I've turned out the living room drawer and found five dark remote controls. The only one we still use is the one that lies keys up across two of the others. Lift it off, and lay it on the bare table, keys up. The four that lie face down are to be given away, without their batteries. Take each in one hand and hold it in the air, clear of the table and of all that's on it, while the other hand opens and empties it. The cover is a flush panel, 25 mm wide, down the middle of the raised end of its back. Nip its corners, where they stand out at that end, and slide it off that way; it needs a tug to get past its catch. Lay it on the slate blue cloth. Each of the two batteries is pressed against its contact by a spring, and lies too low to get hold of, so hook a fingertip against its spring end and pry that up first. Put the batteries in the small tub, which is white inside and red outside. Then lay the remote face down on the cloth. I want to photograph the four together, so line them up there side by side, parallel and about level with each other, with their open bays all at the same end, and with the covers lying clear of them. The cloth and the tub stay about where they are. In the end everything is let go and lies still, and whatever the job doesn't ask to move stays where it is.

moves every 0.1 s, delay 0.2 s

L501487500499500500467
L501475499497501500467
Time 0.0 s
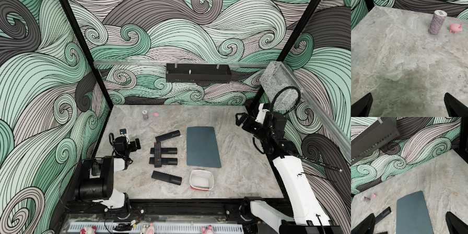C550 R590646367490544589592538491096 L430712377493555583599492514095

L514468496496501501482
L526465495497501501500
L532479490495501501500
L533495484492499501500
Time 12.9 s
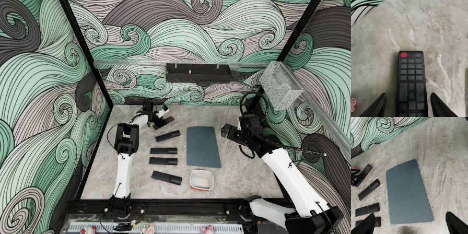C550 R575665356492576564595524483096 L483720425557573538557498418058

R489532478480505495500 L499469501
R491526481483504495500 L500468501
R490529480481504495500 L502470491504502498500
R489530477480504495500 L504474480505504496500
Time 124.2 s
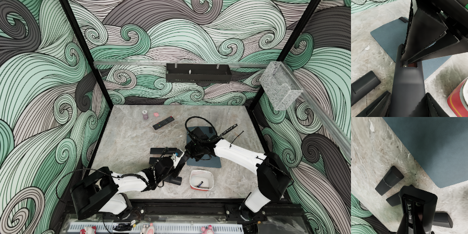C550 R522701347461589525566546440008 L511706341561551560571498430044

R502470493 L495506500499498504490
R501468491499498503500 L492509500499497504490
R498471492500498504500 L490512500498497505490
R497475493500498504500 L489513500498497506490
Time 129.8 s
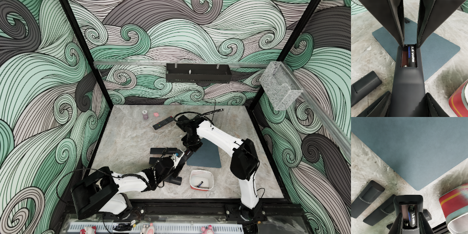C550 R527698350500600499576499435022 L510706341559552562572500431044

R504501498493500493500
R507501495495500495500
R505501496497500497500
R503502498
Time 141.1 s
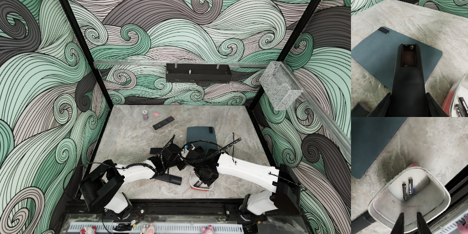C550 R544698311505600507569502428019 L525699346572556540548501412044

R537499492498499496500 L519509495495518507490
R523501494498498497500 L520511494495520508490
R508502497499498498500 L522512493494522509490
R504505499 L516511494494517507490
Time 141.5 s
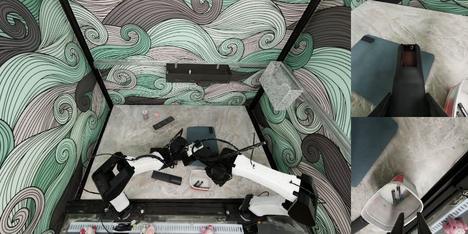C550 R554694309506600507568501427019 L534699348576559527533502405044

R503504499 L514514493494517507490
R503504500 L510517490494517508490
R503503500 L513516493494517507490
R502503500 L506514491494513506490
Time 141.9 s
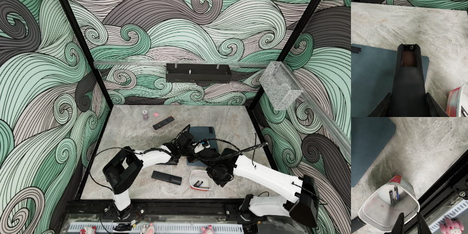C550 R555695309507600506569500428019 L543700350576563515517503401044

R501502501 L499517488494511505490
L495519488494509505490
L496519490494508504490
L496519492494506504490
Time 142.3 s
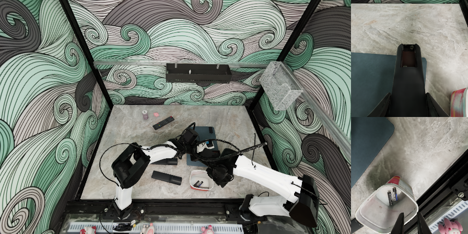C550 R555695309507600506569499428019 L547702350575566507506504400044

L495516492494506503490
L496514493495505503490
L496514493495505503490
L496513493495505503490
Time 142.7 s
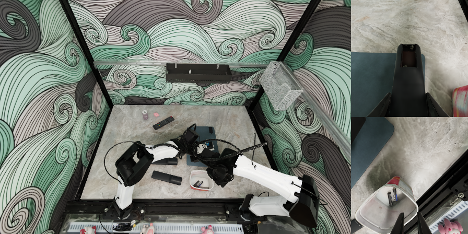C550 R555695309508600506569499428019 L547706350574567504502503400044

L495511492494504503490
L494508492494503502490
L494506492494502502490
L494506492494502502490
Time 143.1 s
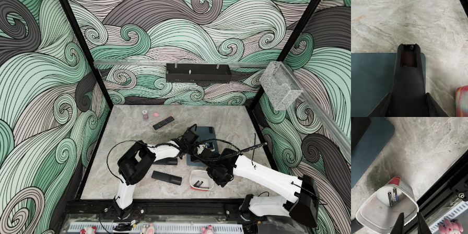C550 R555695309507600506569499428019 L548708350574568503500504400044

L494506492494502502490
L494506493495502502490
L496505495496501501490
L497504496
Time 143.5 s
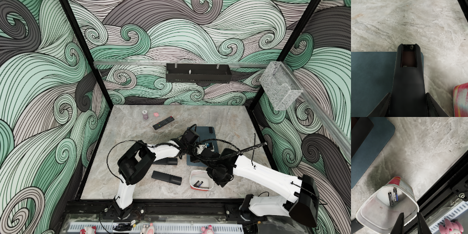C550 R555695309507600506569499428019 L547708349573568500498501400044

L499503497
L499503498
L499503499
L499502499
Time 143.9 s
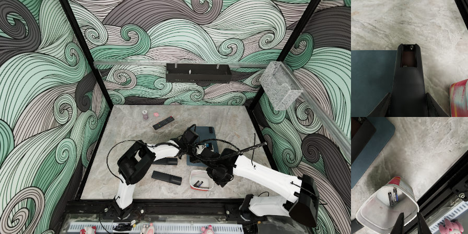C550 R555695309507600506569499428019 L547709349573568498498499400044

L499502499
L499502499
L499502499
L499502499
L499502499
L499502500
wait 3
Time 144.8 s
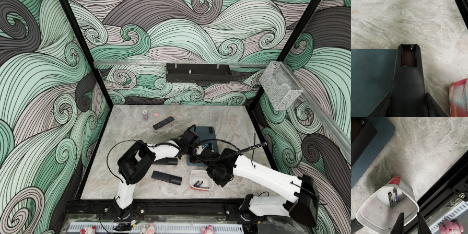C550 R555695309507600506569499428019 L546709348573569497498499400044

L500508501500500500508
L501515501
L501522501
L502523501
L503513503
L504508504503500498500
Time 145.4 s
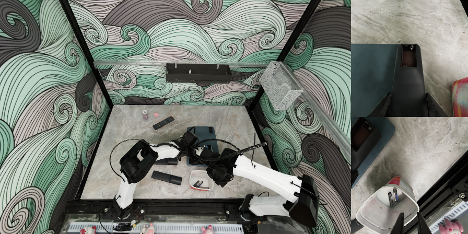C550 R555695309507600506569499428019 L545717348571570496498497400044

L505505505503500497500
L505507504503501497500
L503507503
L503506502
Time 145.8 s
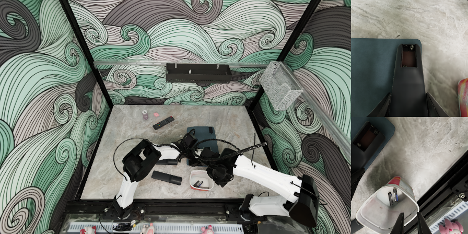C550 R555695309507600506569499428019 L546720348572570496498497400045

L501508501
L500510501
L499513500
L498515500
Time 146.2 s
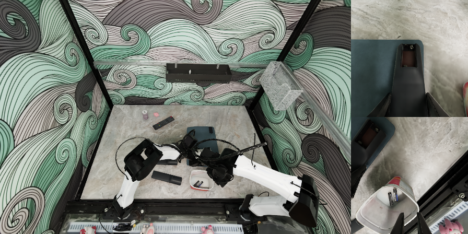C550 R555695309507600506569499428018 L547721349573568497497499400045

L497514499
L496513499500500503500
L495512499499499504500
L495511499499499504500
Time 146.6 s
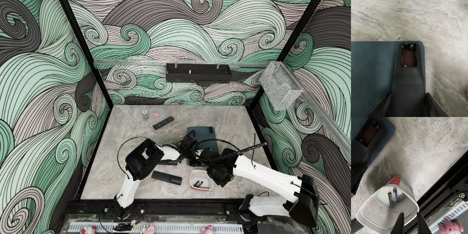C550 R555695309507600506569499428018 L548722349575566497496500400045

L495511499499499504500
L495511499499499504500
L495510499499499504500
L495510499499499504500
L495508499500499503500
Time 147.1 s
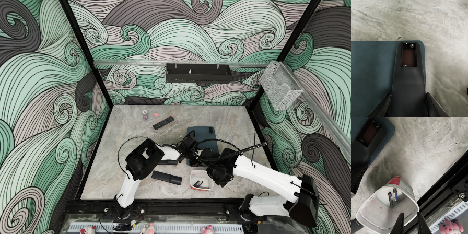C550 R555695309507600506569499428018 L548722349575567497496499400045

L495507499500499503500
L496506499
L498503499
hold
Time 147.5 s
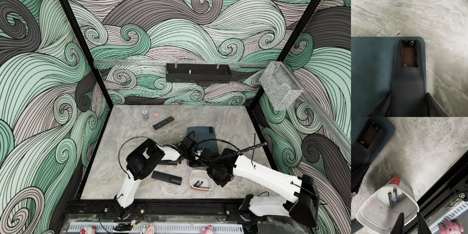C550 R555695309507600506569499428018 L547725349573568497497499400045

hold
hold
R500499511499499501500
R500498522498499502500
R498496535497497504500
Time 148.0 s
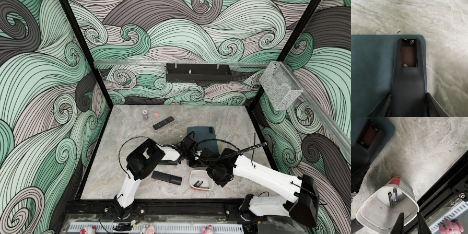C550 R555695309508600506569499428018 L547725349573568497497499400045

R492492542497494507500
R489491538498493508500
R489492538498492508500
R489492539497491508500
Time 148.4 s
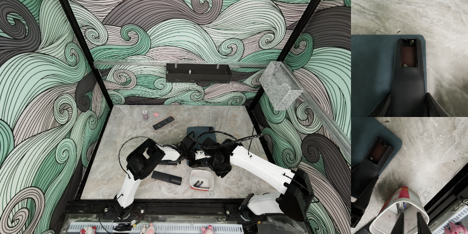C550 R557695322507600502567497426018 L547725349573568497497499400045

R490492539497492508500
R490494525498493507500
R491495509499494505500
R492495501499495504500
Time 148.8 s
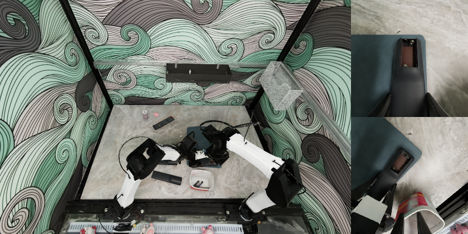C550 R557694334503600499570497428018 L547725349573568497497499400045

R492494501500497504500
R492494501500497504500
R493495500500498504500
R494496500500498503500
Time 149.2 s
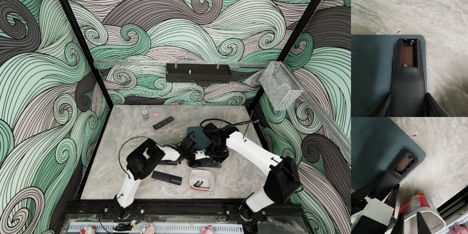C550 R556694334502600499572498430018 L547725349573568497497499400045

R497497500
R498498500
hold
hold
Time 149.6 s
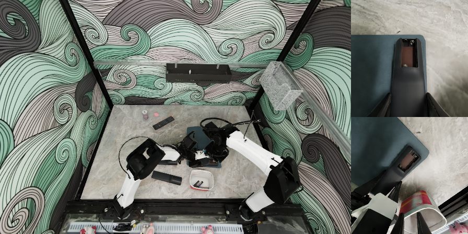C550 R555693334499600499573500431018 L547725349573568497497499400045

hold
L499499500499500500514
L499499500499500500513
L500499500500500500508
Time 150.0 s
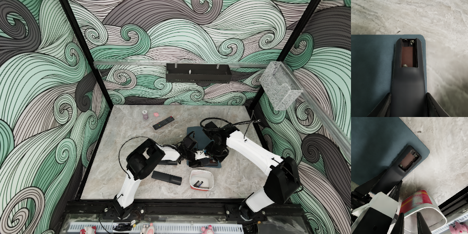C550 R555693334499600499573500432018 L546725348573568497497499400049

L501500502
L501500502
L501500502
L502497503
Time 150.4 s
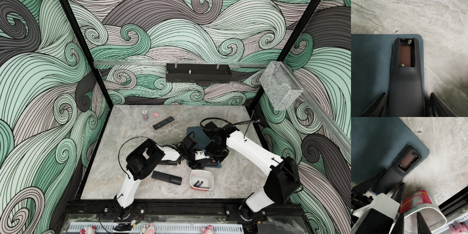C550 R555693334499600499573500432018 L546725348573569496497498400057

L503495504
L504491505
L505488505
L505483506
L506478506
L506479505
L507479505502501496500
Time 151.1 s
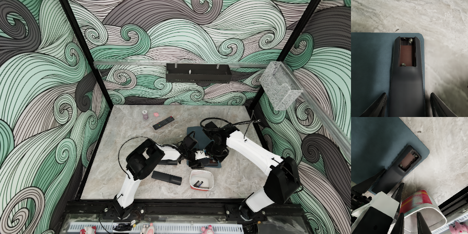C550 R555693334499600499573500432018 L546725348570571496498497400057

L509479506502501495500
L510479506503502494500
L511479506503502494500
L511479506503502494500
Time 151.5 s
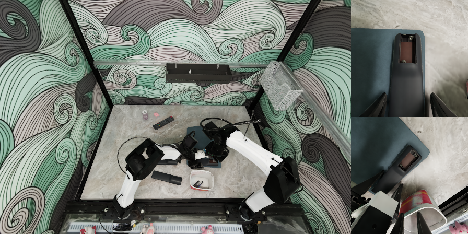C550 R555693334499600499573500432018 L545724348569573496498496400057

L511479506503501494500
L511480506504501493500
L510481506504501493500
L509484505503501494500
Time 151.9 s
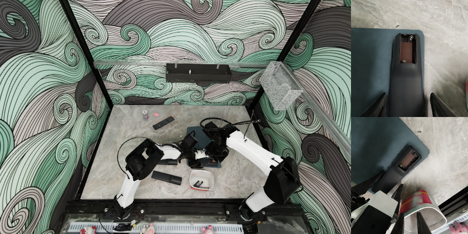C550 R555693334499600499573500432018 L545724348568573496498496400057

L508488504502501495500
L506493502501501496500
L503497500
hold
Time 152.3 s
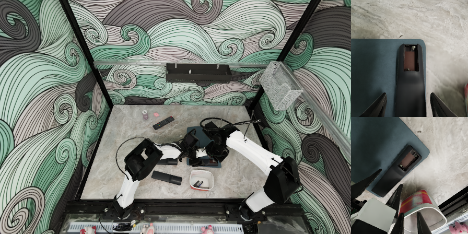C550 R555693334499600499573500432018 L547720350572570497498499400057

hold
L499501499
L499502499
L499502499
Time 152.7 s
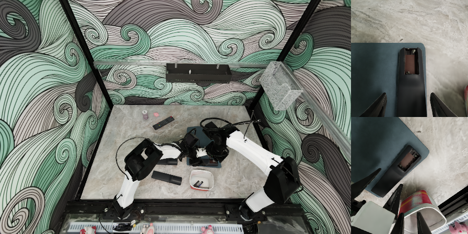C550 R555693334499600499573500432018 L548719350573569497497499400057

L499502499
L498502499
L498502499
L498502499
L499502499
L498502499
L499502499
L499502499
L499502499
L499502499
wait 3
L488494501
L476488502
L460476503500502498500
L451466502501504497500
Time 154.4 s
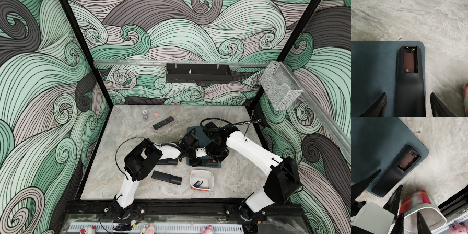C550 R555693334499600499573500432018 L545719350572569497498498400057

L451470493500507496500
L456479482499509496500
L461489474498511496500
L464500466497511497500
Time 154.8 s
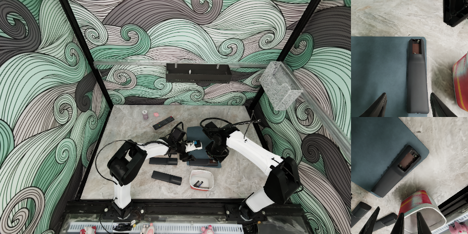C550 R555693334499600499573500432018 L529706353577564500499502400057

L465504464497510496500
L467505461497510495500
L479503471498508496500
L480503472498508496500
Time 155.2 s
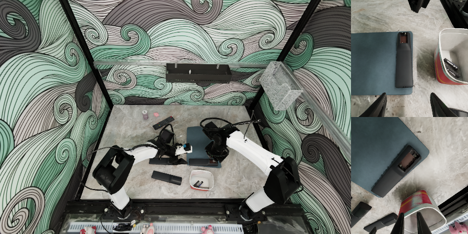C550 R555693334499600499573500432018 L517706343579561494492500400057

L478504470498508496500
L470506464497508495500
L478505472497507496500
L478507474497508496500
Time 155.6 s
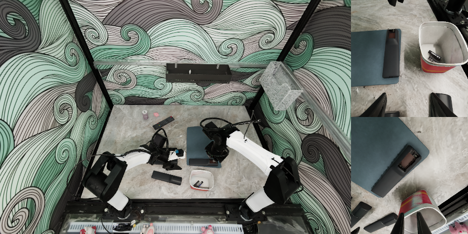C550 R555693334499600499573500432018 L509706336581558491488501401057

L476511475497508496500
L471515472495508496500
L475513473495508496500
L481511479496508496500
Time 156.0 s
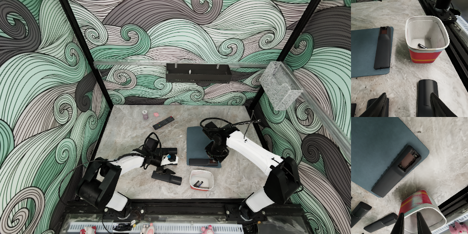C550 R555693334499600499573500432018 L501709331583555488485502401057

L485512483496507496500
L487513485495506497500
L488515485493506497500
L490514484492506498500
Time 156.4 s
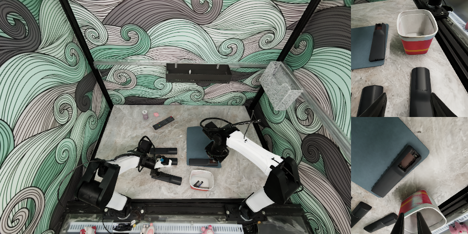C550 R555693334499600499573500432018 L496710330584553487481505402057

L492512485492505498500
L493510486493505498500
L493508488493504497500
L493509488492503497500
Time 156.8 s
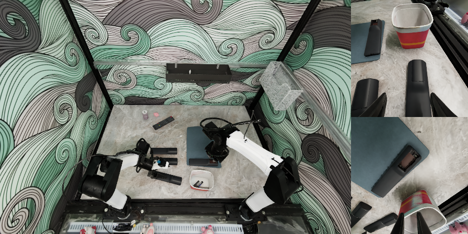C550 R555693334499600499573500432018 L493714329584552484478505403057

L496506489492503498500
L499504489492503498500
L501502489492502498500
L501501491492502498500
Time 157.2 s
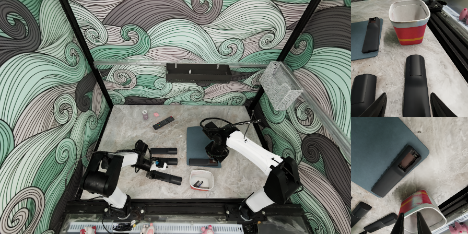C550 R555693334499600499573500432018 L491715328584551483477506403057

L501501491492502498500
L501502491491501499500
L500501492493501499500
L500499495495501499500
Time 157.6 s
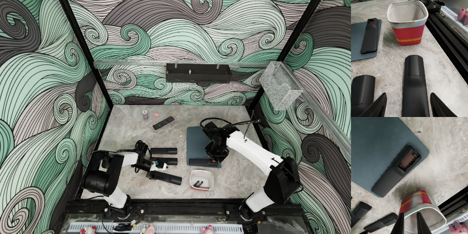C550 R555693334499600499573500432018 L491716327584550481476504403057

L501499498
hold
hold
hold
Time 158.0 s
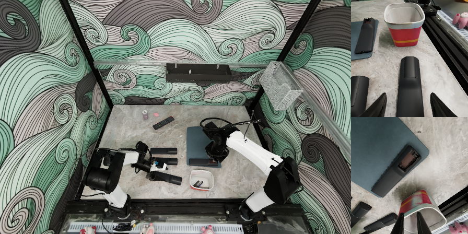C550 R555693334499600499573500432018 L491716326585548478475500403057

hold
L500509499
L500516498
L500519497
L500519496
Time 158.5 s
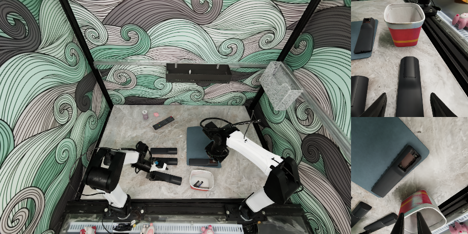C550 R555693334499600499573500432018 L491717326585548478475499403057

L500516498
L500514499
L500513498
L500512497
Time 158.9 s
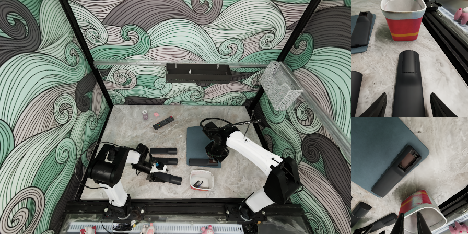C550 R555693334499600499573500432018 L491722326585548478475499403057

L500512497
L500512498
L500509498
L499506497
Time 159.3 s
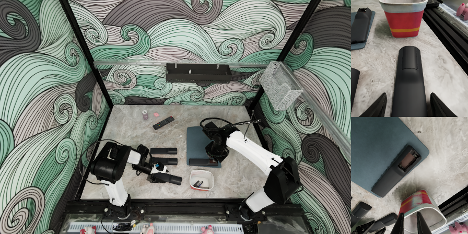C550 R555693334499600499573500432018 L491725326585548478475499403057

L499504497
L499504496
L499504495
L499504495
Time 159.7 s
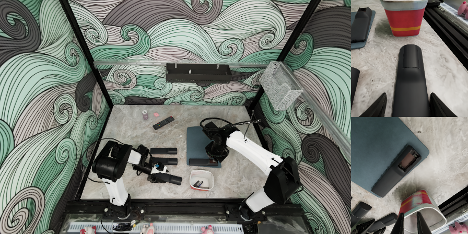C550 R555693334499600499573500432018 L491726326585548478475500403057

L499504496
L498504498
L498504499
L498504499
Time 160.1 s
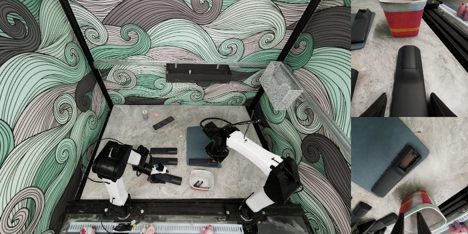C550 R555693334499600499573500432018 L492726326586547478475500403057

L498504499
L498504499
L498504499
L498504499
L498504499
L498504499
L498504499
L498504499
L498504499501500502460
L498504499501501502460
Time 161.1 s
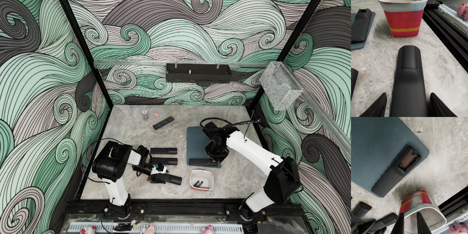C550 R555693334499600499573500432018 L492726326586547478476500403057

L498504500501501503460
L498504500501500503460
L498504501501500503460
L498504501
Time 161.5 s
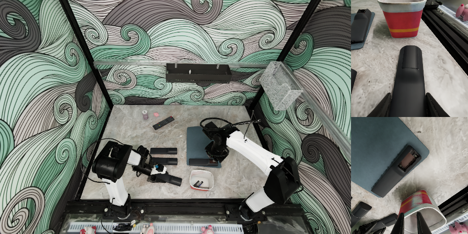C550 R555693334499600499573500432018 L491725325586546478475499403045

L498504501
L498504501
L498504501
L498504501
L499504501
L499503501
L498503501
L498504501
L498504501
L498504501
L498504501
L498504501
R500500500500500500531 L498497501
R500500500500500500531 L499490501
R500500500500500500517 L499480501
L499471502
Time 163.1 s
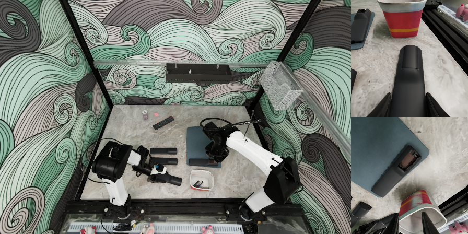C550 R555693334499600499573500432048 L491725325585547478475499403045

L501460502
L504451504500500496490
L506444505499500494490
L506442503498500493490
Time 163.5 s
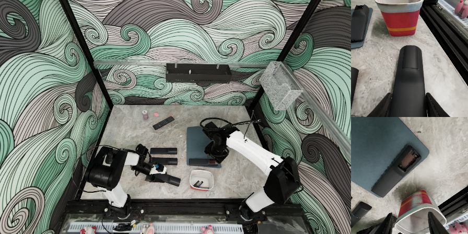C550 R555693334499600499573500432048 L489719325582554479475500403045

L510447504498493493490
L513451505498486493490
L518460510498479492490
L523467515498476491490
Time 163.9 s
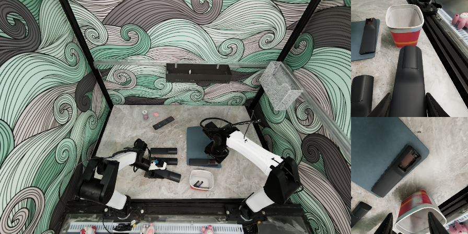C550 R555693334499600499573500432048 L490708326582554484480501402045

L526474522498474491490
L528475529500473491490
R494499510502500498500 L529473534502472490490
R489499520504500496500 L530471536505471489490
